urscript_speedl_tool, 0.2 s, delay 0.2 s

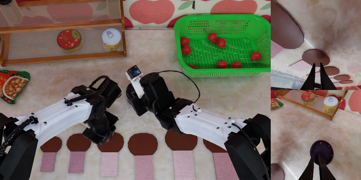R 0 764 400, -44 67 60, 81 0 59, 13. L -96 814 263, 14 98 -10, 57 0 82, 12. Camera 848, 0 88 48, 100 0 0

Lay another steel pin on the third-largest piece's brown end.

speedl(in_tool([0.000, 0.000, 0.000, 0.00, 0.00, 0.00]), a=5) # right
rq_move(255) # right
speedl(in_tool([0.005, 0.025, -0.121, -0.18, 0.08, 0.34]), a=5) # left
rq_move(222) # left
